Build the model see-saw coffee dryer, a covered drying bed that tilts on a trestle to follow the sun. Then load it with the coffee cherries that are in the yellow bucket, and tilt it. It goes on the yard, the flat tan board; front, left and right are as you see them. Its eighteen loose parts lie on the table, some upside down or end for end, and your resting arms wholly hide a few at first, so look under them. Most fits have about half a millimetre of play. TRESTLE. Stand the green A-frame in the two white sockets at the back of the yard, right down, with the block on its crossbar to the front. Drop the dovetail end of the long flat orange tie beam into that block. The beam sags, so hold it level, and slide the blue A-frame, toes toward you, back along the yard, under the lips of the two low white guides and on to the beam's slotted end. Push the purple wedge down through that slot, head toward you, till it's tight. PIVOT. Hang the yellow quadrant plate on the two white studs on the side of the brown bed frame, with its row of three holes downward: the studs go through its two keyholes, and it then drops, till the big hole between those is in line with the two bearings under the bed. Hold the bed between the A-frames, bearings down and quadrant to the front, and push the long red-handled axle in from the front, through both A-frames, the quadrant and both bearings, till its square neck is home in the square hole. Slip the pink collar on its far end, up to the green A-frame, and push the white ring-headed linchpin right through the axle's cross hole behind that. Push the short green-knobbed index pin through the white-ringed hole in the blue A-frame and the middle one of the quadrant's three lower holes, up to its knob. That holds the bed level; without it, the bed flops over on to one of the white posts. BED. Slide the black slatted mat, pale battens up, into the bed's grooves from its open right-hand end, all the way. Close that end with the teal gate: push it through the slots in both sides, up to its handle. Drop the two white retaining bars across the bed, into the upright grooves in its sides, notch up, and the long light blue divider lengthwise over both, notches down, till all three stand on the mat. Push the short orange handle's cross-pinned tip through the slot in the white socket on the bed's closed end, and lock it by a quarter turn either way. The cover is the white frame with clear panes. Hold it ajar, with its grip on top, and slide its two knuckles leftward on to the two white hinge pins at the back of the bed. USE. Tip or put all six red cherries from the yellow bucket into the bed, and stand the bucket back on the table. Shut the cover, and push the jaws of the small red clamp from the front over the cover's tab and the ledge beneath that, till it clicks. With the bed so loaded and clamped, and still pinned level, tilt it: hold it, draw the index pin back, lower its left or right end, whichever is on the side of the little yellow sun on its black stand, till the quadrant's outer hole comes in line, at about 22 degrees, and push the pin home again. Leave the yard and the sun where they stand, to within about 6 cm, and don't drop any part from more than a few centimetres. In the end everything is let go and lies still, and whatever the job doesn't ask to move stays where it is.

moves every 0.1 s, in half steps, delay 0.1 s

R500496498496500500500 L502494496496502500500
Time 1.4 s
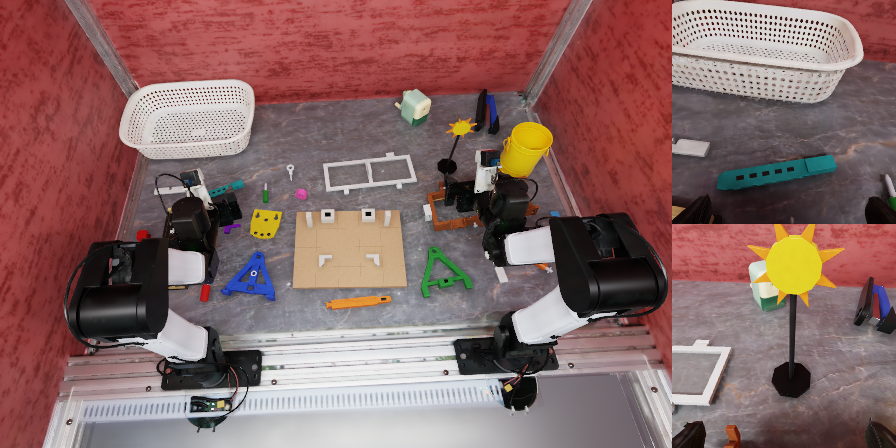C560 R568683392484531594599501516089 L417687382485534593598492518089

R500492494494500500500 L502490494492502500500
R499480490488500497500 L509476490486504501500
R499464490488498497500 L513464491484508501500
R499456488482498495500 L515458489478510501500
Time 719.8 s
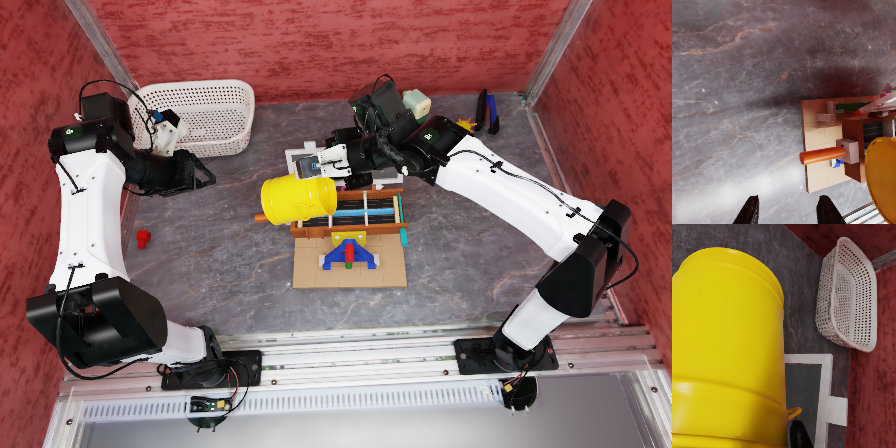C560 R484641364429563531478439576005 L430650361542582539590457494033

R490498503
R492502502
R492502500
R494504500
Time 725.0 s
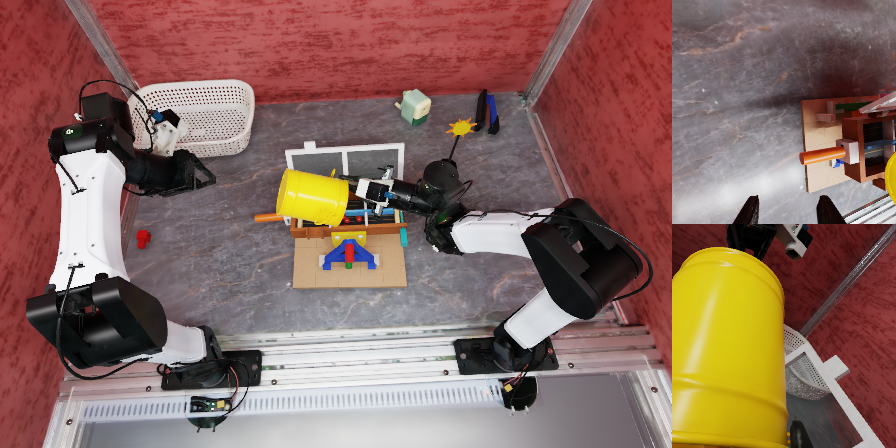C560 R494651364405497530526439575005 L430650361542582539590457494033

hold
hold
hold
hold
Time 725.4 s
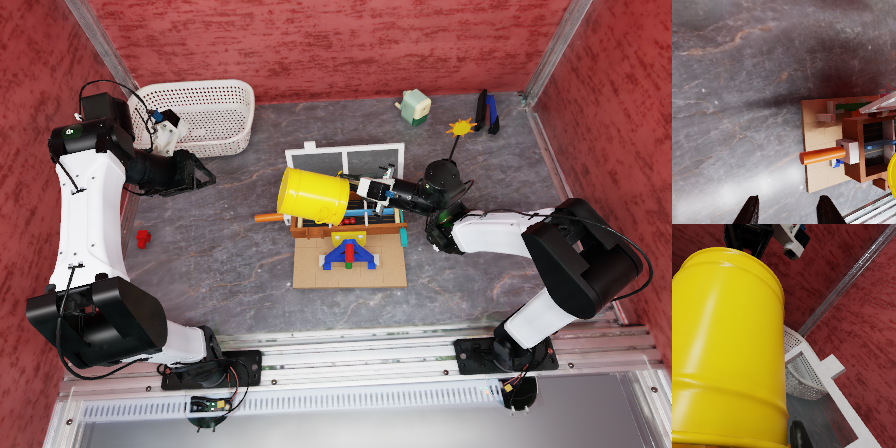C560 R494651365405496530526439575005 L430650361542582539590457494033

hold
hold
hold
hold
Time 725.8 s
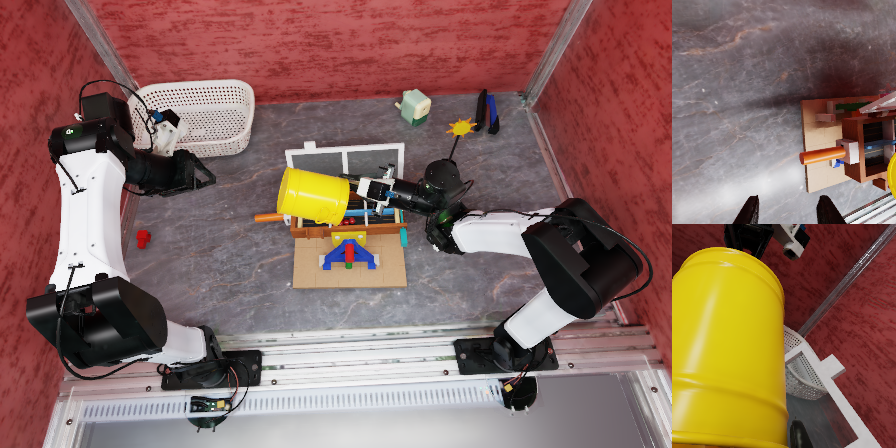C560 R494651365405496530526439575005 L430650361542582539590457494033

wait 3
R500498498
R498494496
R498490496500500496495
R498484494
R498478492
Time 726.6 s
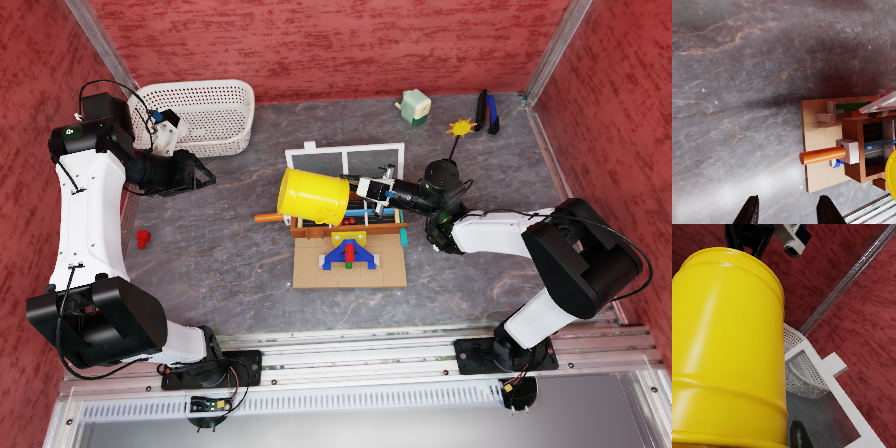C560 R494652365405498530525440576005 L430650361542582539590457494033

R496464492504500498495
R496460492506500498495
R494456494508500496495
R494452496508500496495
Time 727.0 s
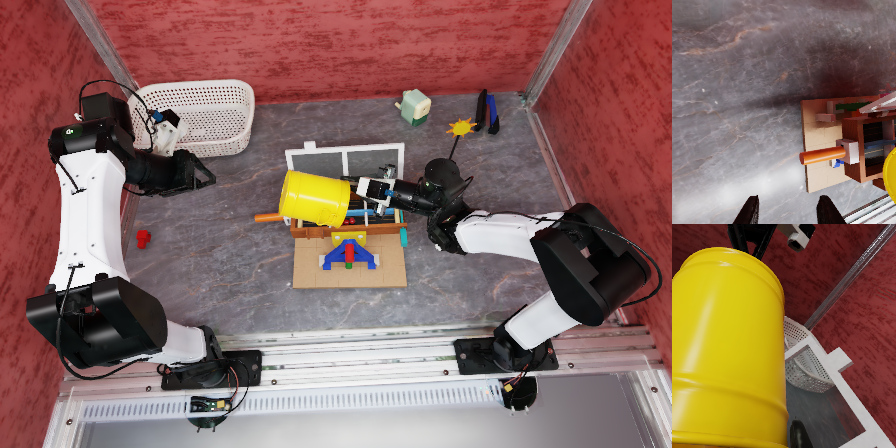C560 R495652364405501530524441577005 L430650361542582539590457494033

R494452496508500496495
R494452494508500498495
R492454492508500498495
R492452492508500496495
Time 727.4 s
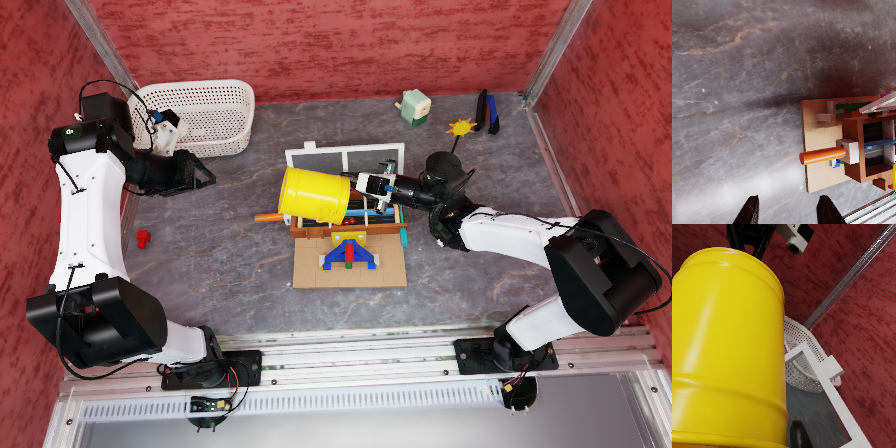C560 R495649364405503530522440577005 L430650361542582539590457494033

R491446489508500496495
R493440490510500497495
R493438488508502496495
R493434488508502494495
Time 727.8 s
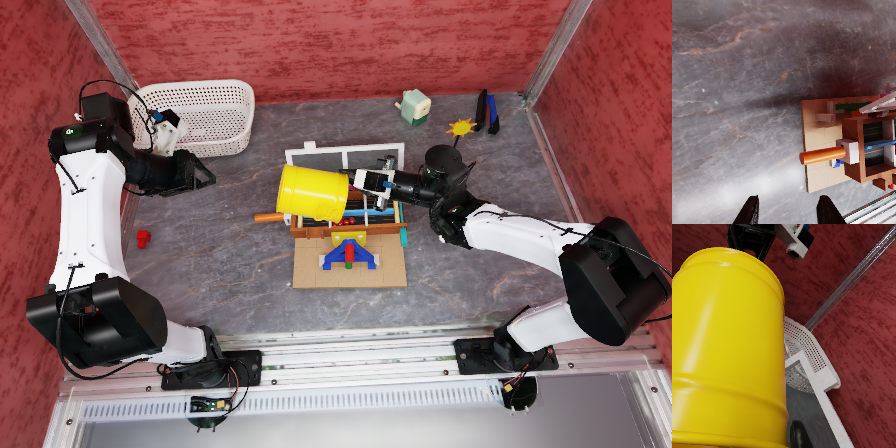C560 R494645363405505530521439577005 L430650361542582539590457494033

R493432486506502494495
R498420494502504496495
R506412500498508498495
R517412515488516501495
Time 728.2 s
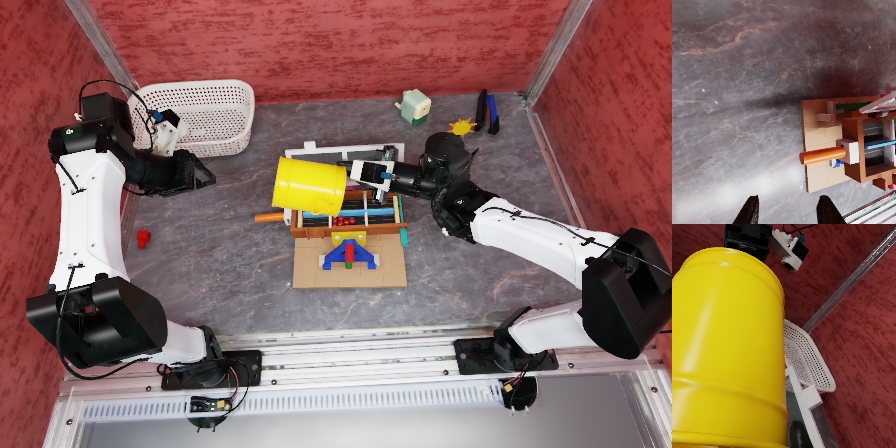C560 R493637362405508531520439577005 L430650361542582539590457494033

R529414526480522505495
R542424541465528508495
R553430553457534509495
R564436562451538513495
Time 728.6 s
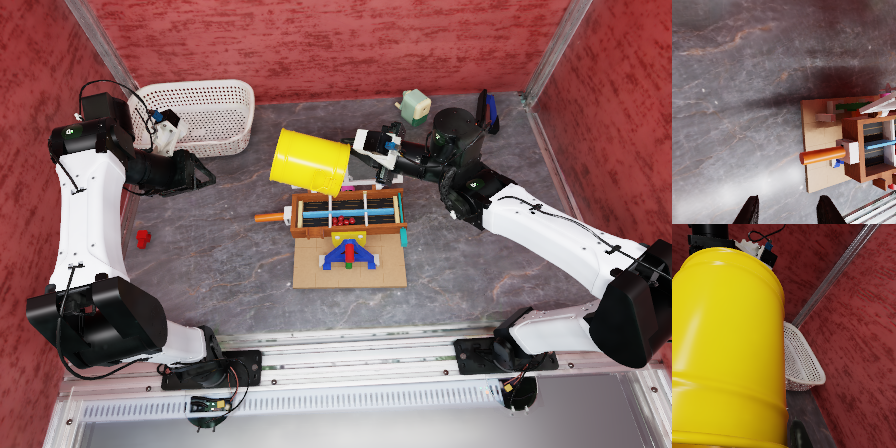C560 R497626367408510538528447580005 L430650361542582539590457494033

R571440560447542517495
R578448563441544523495
R582454563438548524495
R588462563436550528495
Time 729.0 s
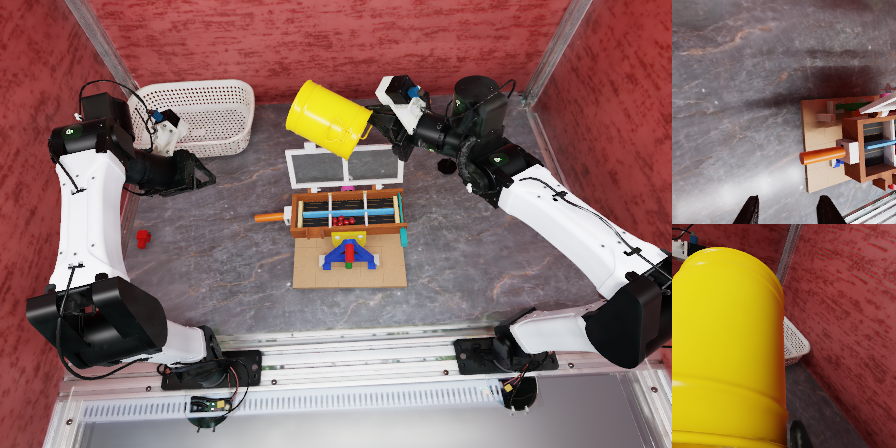C560 R507619378417515554549471582005 L430650361542582539590457494033

R588472565434552532495
R562488544449536523495
R531498522467522514495
R508500502484508507495
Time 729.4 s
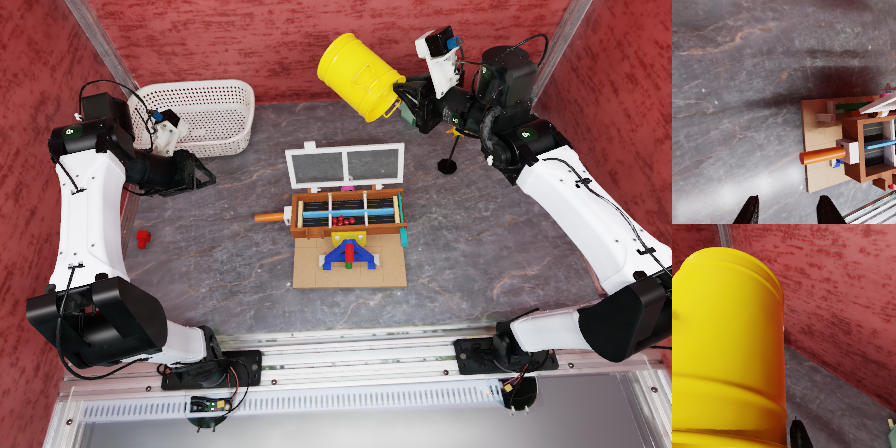C560 R520614388429521567569498573005 L430650361542582539590457494033

R498490496494502504495
R496482496
R496478498
R496476498
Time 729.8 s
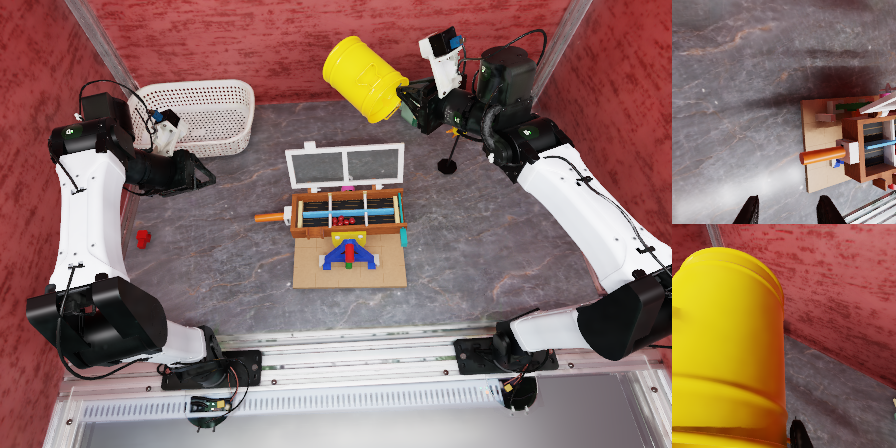C560 R521617389432526568572507569005 L430650361542582539590457494033

R496480498
R496490498
hold
hold
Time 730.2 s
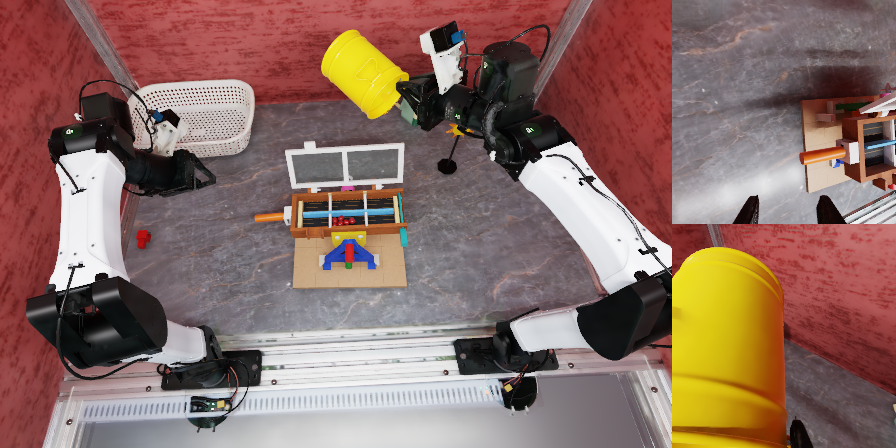C560 R521614389431525568571506570005 L430650361542582539590457494033

hold
R531498520483516511495
R562498540465534522495
R587500553450548531495
R605508560442556537495
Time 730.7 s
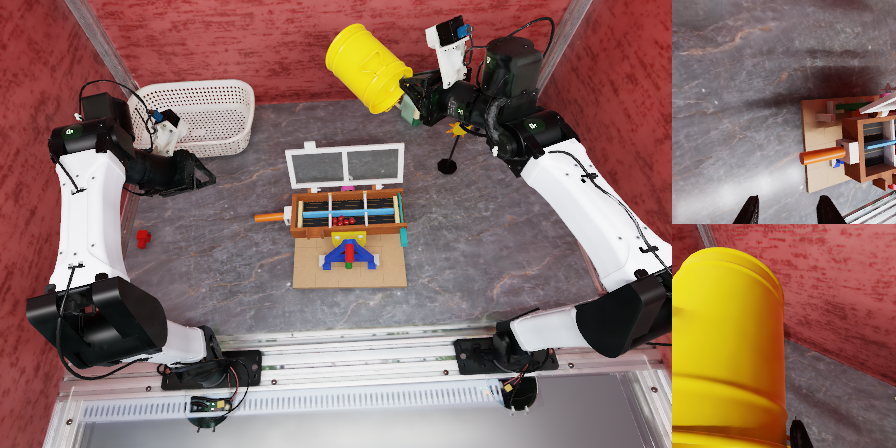C560 R524613391434526571575515564005 L430650361542582539590457494033

R605526554436558540495
R601538546433558542495
R600546540433558544495
R602550536435558546495
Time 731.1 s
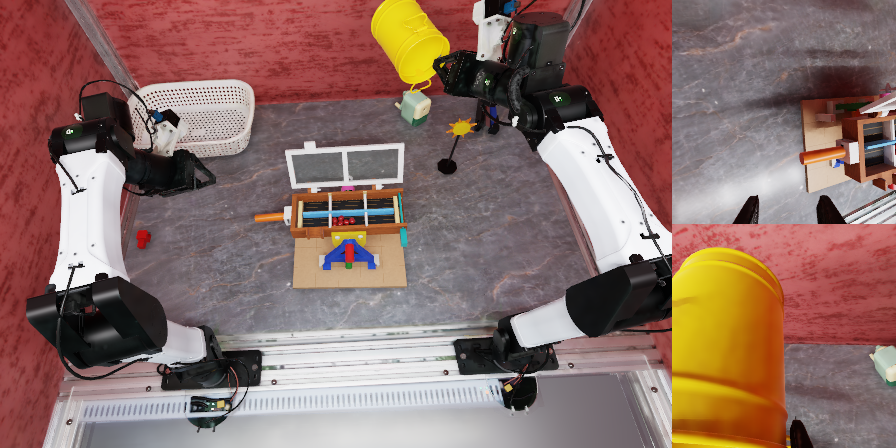C560 R540613401451536579584544532005 L430650361542582539590457494033

R602552530437560546495
R601554526439560546495
R597558520439562546495
R595562516441562547495
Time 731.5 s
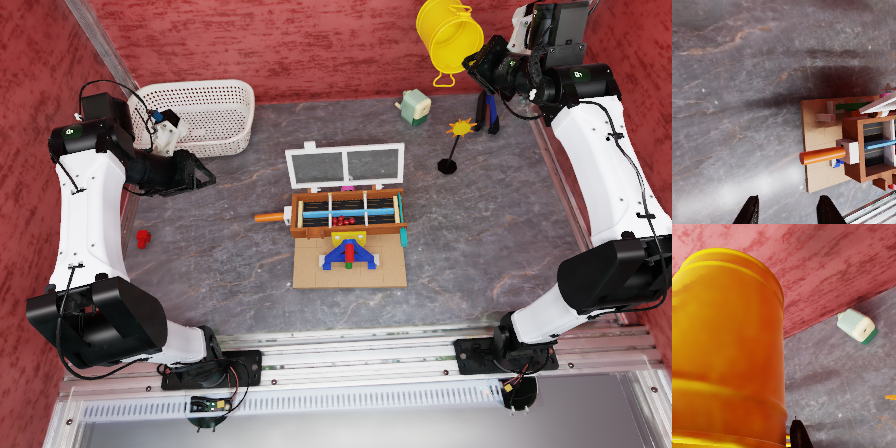C560 R556618407465549580575566492005 L430650361542582539590457494033

R596568510441562547495
R594574506443562547495
R592578501443564547495
R588580497443564547495
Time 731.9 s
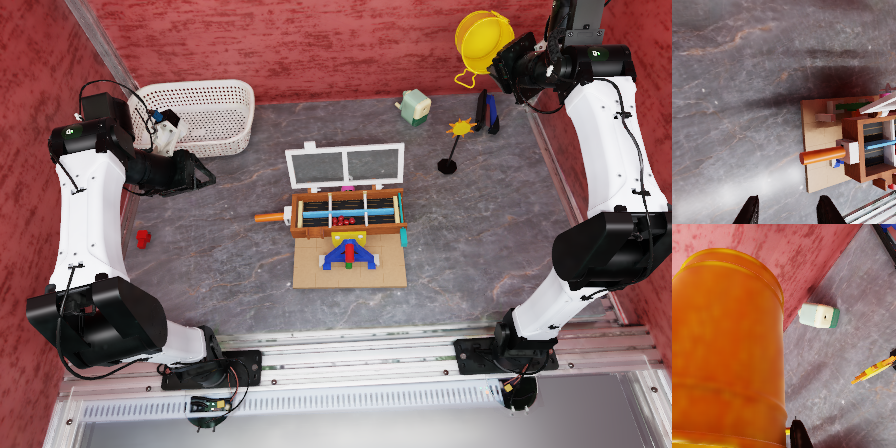C560 R570626411476563574550573454005 L430650361542582539590457494033

R585584493443562547495
R581588489443562547495
R575596482441562549495
R571600478441562549495
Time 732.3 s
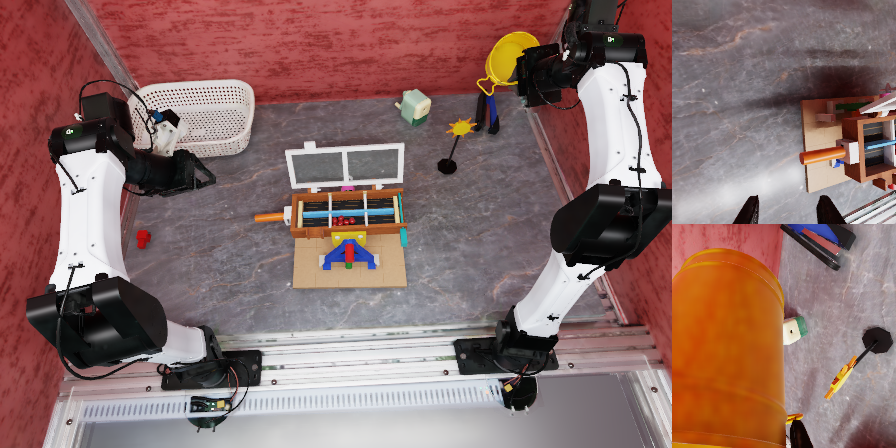C560 R585637413483576563514565426005 L430650361542582539590457494033

R562604474441560551495
R556604469439558550495
R546604467441554551495
R538604464443550551495
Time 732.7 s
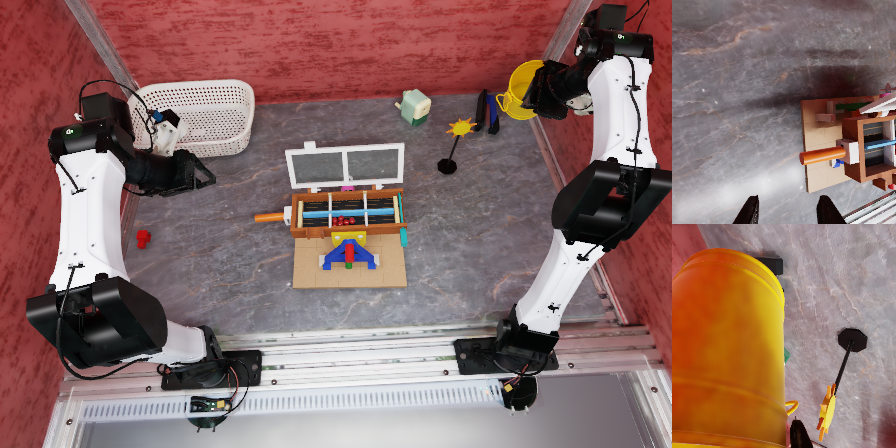C560 R596651413482586548476543413005 L430650361542582539590457494033

R526602459445544549495
R520598461449540547495
R512588465455532541495
R504582464460526538495
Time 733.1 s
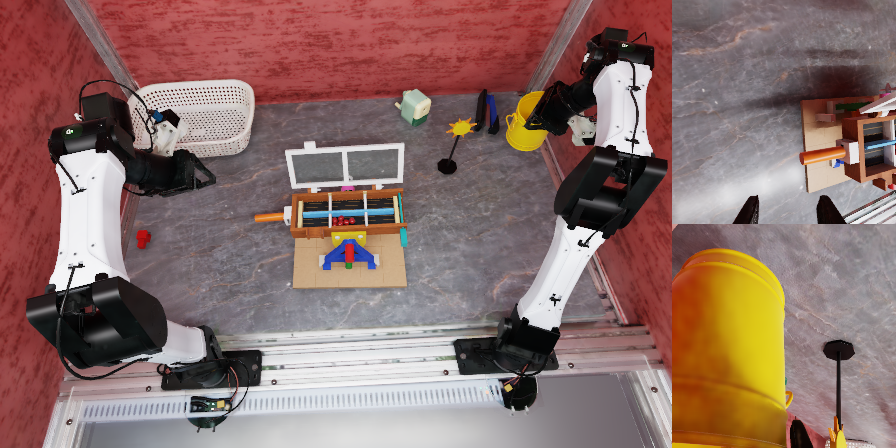C560 R603666412474591533450517415005 L430650361542582539590457494033

R498566468470518530495
R492556469477512525495
R490540471481506519495
R490530471483504515495
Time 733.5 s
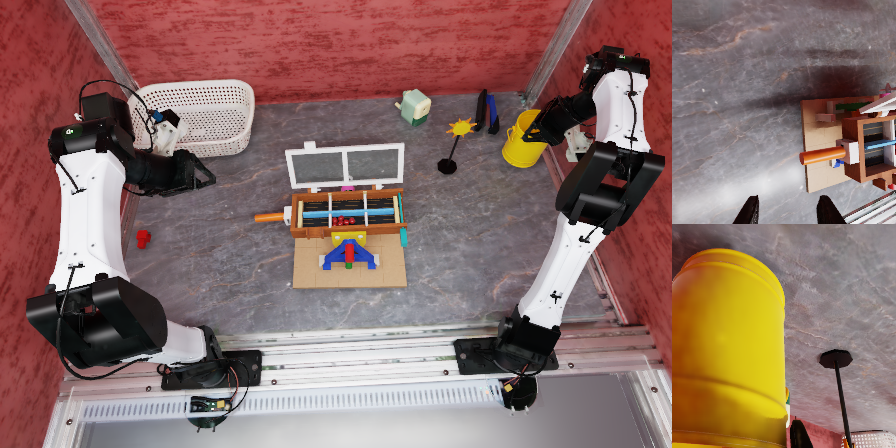C560 R605674411467590528441503419005 L430650361542582539590457494033

R492524473485502511495
R492522471485502511495
R492524471485500511496
R492524469483500511495
